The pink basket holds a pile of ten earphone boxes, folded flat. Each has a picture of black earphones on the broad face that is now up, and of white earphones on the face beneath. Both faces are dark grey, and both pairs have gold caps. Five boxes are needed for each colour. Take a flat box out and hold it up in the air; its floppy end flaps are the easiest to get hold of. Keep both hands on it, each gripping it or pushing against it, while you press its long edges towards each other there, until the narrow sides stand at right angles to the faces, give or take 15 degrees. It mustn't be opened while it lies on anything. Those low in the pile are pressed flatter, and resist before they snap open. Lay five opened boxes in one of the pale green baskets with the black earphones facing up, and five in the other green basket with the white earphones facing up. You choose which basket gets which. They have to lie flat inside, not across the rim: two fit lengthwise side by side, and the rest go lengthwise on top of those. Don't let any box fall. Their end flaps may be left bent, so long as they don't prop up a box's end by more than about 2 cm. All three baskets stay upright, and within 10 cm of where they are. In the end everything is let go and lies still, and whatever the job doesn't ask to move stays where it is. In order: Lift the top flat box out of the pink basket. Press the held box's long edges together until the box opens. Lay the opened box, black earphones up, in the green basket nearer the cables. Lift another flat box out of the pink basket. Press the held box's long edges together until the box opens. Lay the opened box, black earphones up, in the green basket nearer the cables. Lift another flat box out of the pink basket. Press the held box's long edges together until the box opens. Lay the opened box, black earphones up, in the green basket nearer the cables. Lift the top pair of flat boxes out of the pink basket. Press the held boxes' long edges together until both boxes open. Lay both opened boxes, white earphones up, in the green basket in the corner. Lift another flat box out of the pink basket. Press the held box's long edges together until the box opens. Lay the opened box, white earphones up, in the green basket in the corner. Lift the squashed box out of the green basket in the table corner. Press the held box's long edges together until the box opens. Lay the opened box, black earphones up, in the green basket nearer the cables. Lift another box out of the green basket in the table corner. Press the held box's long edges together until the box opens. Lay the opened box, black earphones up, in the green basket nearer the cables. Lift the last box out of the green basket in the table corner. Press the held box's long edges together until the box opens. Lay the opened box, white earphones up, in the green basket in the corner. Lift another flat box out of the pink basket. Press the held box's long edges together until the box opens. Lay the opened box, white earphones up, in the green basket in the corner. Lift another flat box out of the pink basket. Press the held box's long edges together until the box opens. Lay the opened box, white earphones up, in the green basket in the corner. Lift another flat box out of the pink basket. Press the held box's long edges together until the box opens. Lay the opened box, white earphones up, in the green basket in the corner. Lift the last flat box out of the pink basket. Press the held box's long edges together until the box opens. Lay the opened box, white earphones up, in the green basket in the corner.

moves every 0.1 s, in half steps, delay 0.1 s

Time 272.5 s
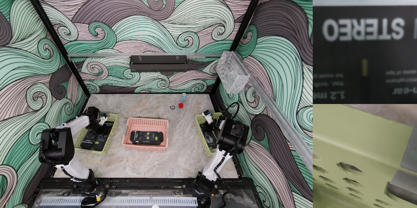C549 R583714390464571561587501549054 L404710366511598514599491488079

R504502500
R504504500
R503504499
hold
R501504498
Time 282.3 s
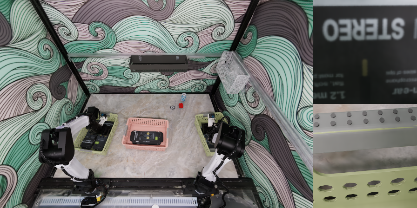C549 R589710389499551586600499502057 L404710366511598514599491488079

R495506497
R496506495
R496506495
R496506495
R496506495
R497506496
R497506496
R497506496
R497506496
R497506496
R499508497497500501514
R499512497497500501512
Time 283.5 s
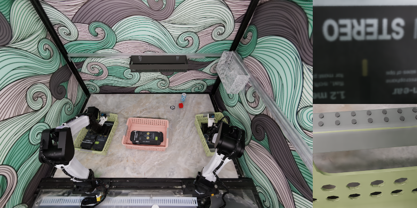C549 R588710389498551586600499503059 L404710366511598514599491488079

R503512499491502500508
R511512497485506498500
R513512498476506498500
R514514496471506498500
R515512497471506495500
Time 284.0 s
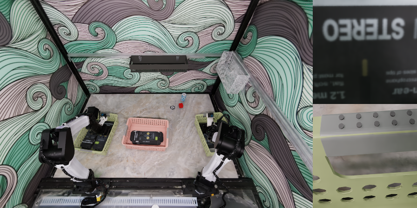C549 R586711390493555583600503506069 L404710366511598514599491488079

R516510495473506492500
R516510495481506489500
R517508494487506486500
R517508494493504484500
R517510494494504485500
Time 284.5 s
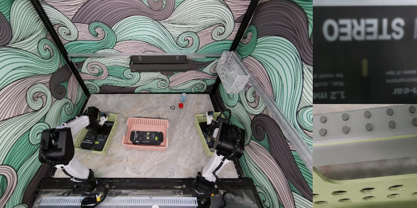C549 R586713390492564576600507504069 L404710366511598514599491488079

R516510495494504485500
R516508495494504485500
R517508494494504485500
R517508494494504485500
R517510494494504485500
R516508495494504485500
R516508495494504485500
R517508494494504485500
R517508494494504485500
R516508495494504485500
R516508495496504486500
R517508494494504485500
R517508494495504488500
R512500495495504488500
R507492495494504485500
R507486495492504486500
R509480496489502487500
R515478502480502487500
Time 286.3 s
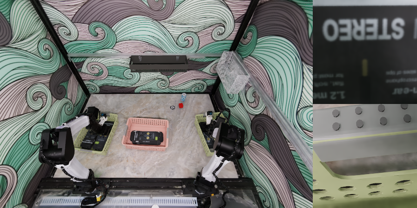C549 R584713389493567574600506504069 L404710366511598514599491488079

R521474507474502485500
R524474511470502484500
R528474511468502484500
R526476515472502485500
R528478520475502484500
